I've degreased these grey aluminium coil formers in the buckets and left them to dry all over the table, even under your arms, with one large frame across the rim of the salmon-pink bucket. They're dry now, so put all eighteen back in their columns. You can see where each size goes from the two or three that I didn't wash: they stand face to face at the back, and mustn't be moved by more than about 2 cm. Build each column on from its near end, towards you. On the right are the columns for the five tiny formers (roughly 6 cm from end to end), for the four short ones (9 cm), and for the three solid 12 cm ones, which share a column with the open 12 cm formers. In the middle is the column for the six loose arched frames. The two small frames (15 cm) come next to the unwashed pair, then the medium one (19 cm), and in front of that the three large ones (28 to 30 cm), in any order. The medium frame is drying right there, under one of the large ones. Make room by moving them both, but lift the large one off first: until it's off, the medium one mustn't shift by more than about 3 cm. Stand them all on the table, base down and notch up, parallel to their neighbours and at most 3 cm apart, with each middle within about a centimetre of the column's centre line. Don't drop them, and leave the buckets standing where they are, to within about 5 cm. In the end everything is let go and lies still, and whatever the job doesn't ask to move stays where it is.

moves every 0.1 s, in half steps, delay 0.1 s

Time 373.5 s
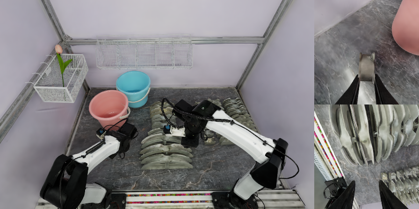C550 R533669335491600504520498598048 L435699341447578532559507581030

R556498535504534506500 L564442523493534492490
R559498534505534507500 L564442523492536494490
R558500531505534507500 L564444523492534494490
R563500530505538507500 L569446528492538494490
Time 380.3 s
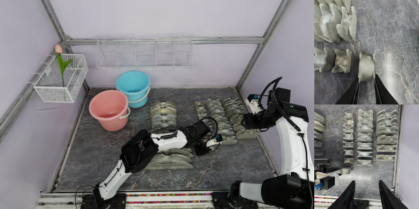C550 R605658353495590542600501509048 L569706341564576504508499400030

L522478504503504486490
L522478504503504486490
L522478504503504486490
L519480503502504487490
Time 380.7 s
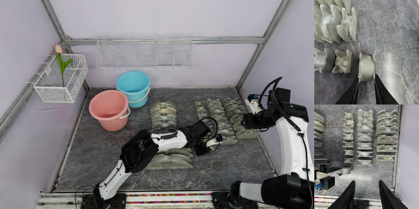C550 R605658353495590542600501509048 L570706341566575505507500400030

L515484501501502489490
L511488501501502494490
L504494500
hold
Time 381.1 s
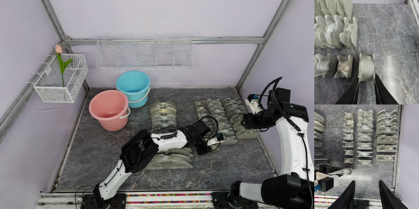C550 R605658353495590542600501509048 L572704341569572504506500400030

hold
hold
L503502504501500494490
L507506508500500487490
L505516512501500489490
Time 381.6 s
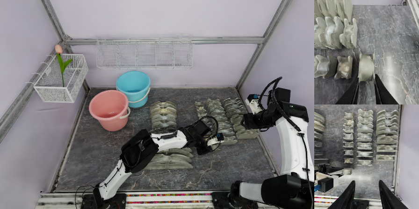C550 R605658353495590542600501509048 L572703341570571504506500400030

L503522513501500494490
L504522511
L502520505
L497520501
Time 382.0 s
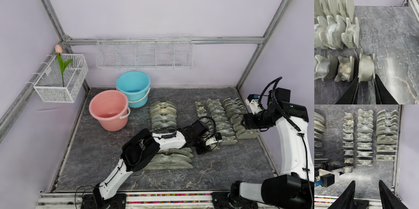C550 R605658353495590542600501509048 L573706344573568505506500400030

L496520500499500502490
L493522501
L493520501498498504490
L494516499
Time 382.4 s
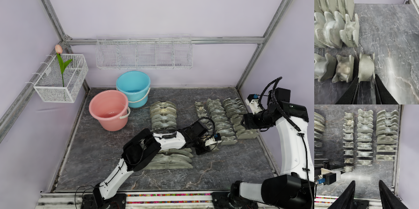C550 R605658353495590542600501509048 L573708344573568504506500400030

L496512498
L496510498
L496508498
L496508498
L496508498
L496508498
L498506499
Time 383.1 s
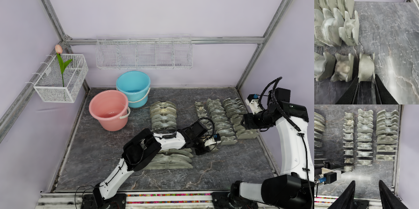C550 R605658353495590542600501509048 L572710344572569504506500400030

L500504500
hold
hold
hold
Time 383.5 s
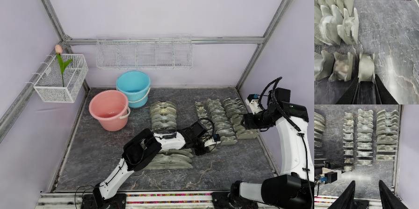C550 R605658353495590542600501509048 L572711344572569504506499400030

hold
L500500500500500500514
L500502500500500500510
L500502500500500500509
L498504499
L486496497
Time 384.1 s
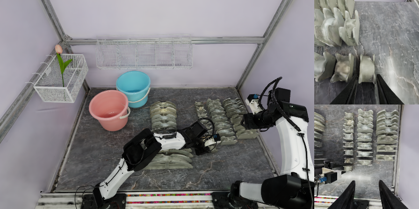C550 R605658353495590542600501509048 L572710344573569505506500400040

L473486496
L450470493495498506500
L431444495494494508500
L447428498496494503500
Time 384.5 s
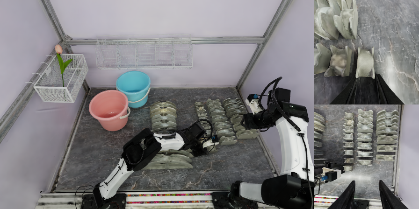C550 R605658353495590542600501509048 L570713343570571504507499400040

L444418501494484508500
L435434496489476517500
L415444491482466527500
L403442492481458529500
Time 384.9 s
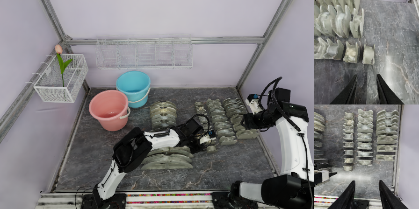C550 R605658353495590542600501509048 L562703344568573507514496401040

L422454495485466521500
L423448493487464521500
L420448491487462522500
L425454489489466521500
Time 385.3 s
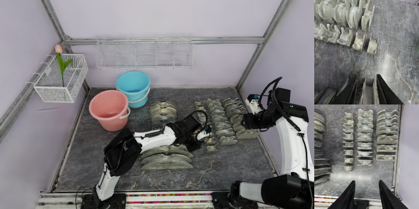C550 R605658353495590542600501509048 L553695344559580513531492405040

L421438487491464518500
L420428487494462517500
L422428486495464515500
L420422485496464513500
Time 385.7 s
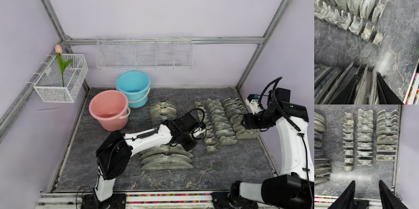C550 R605658353495590542600501509048 L543689343550585518547491412040

L418418486498464513500
L420420485498466513500
L418416481501466512500
L416416480502464510500
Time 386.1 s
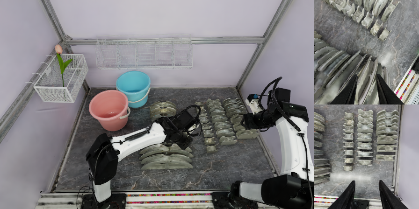C550 R605658353495590542600501509048 L535681342543587524560492420040

L425430480502470510500
L422430477502470510500
L418432477502470510500
L411430473504468511500
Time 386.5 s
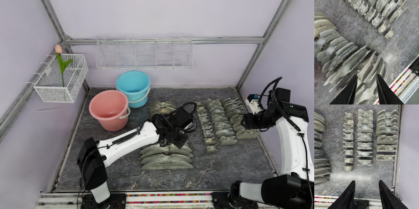C550 R605658353495590542600501509048 L525671340535588531572495431040

L410428475504470509500
L426440479505476507500
L434448480505480507500
L440458481504482506500
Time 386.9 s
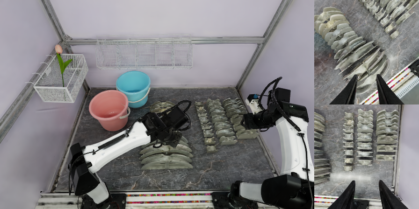C550 R605658353495590542600501509048 L516664338529589536581497441040

L443458480504484506500
L446456482504486504500
L454458484505490503500
L461462485506492501500
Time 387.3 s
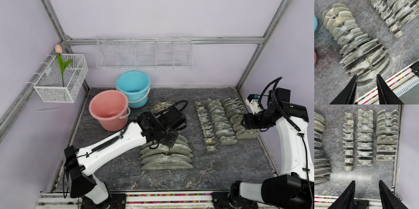C550 R605658353495590542600501509048 L511661337525589538584499447040

L464464487506494501500
L465464485506494501500
L465464485506494501500
L467464486506496501500
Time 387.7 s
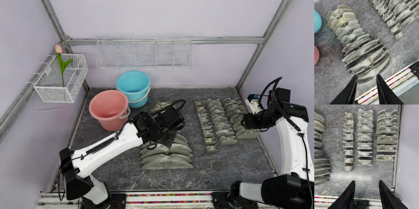C550 R605658353495590542600501509048 L509658336525588540586499449040

L469466487506496501500
L472470488
L476474490
L478476491
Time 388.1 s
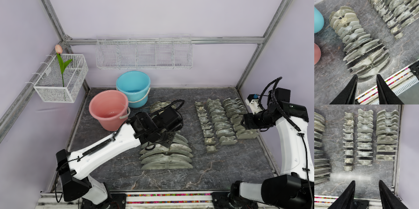C550 R605658353495590542600501509048 L508657335525588541586499450040

L478476491
L481478493
L487486496
L492496498
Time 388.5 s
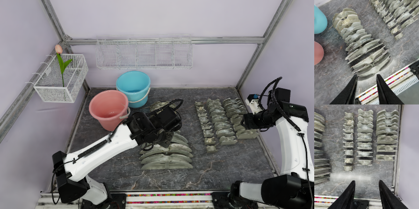C550 R605658353495590542600501509048 L506653334525587543587499450040

L498504499
L502506501
L504504502
L504504502
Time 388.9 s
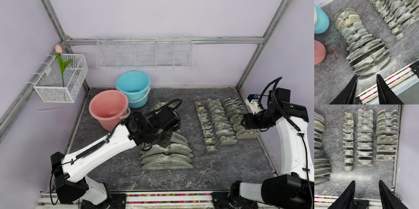C550 R605658353495590542600501509048 L505653334524587543587500451040

L504504502
L504504502
L504504502
L504504502
L504504502
L504504502
L504504502
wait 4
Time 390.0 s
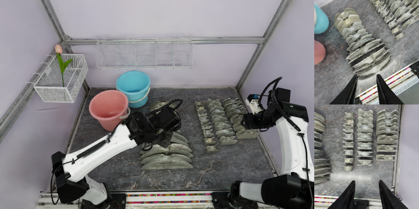C550 R605658353495590542600501509048 L505653334524587543587500451040

hold
hold
hold
hold
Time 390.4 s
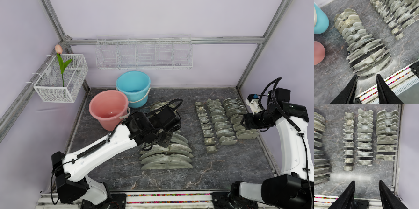C550 R605658353495590542600501509048 L505653334524587543587500451040

hold
hold
hold
hold
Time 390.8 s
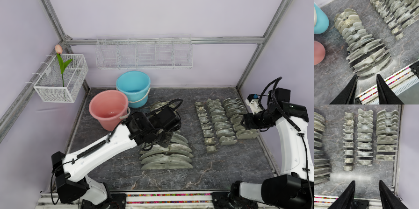C550 R605658353495590542600501509048 L505653334524587543587500451040

done
